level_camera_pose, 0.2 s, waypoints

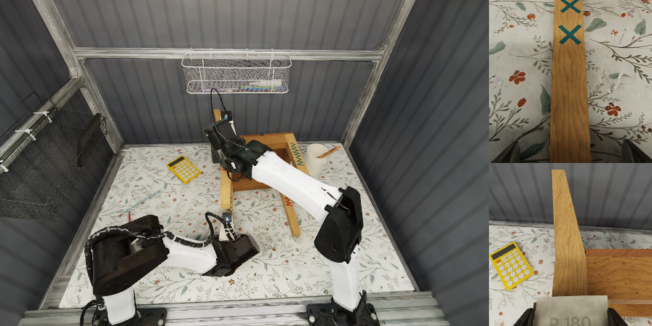R -49 513 560, -12 51 85, 99 1 14, 54. L -44 784 371, -2 65 76, 100 0 3, 79. Camera 805, 1 73 68, 100 -2 0
R488628390488551585599501514054 L489696343498565576600500503079

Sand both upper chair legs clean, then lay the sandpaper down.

R488628390488551585599501514050 L489696343498565576600500503075
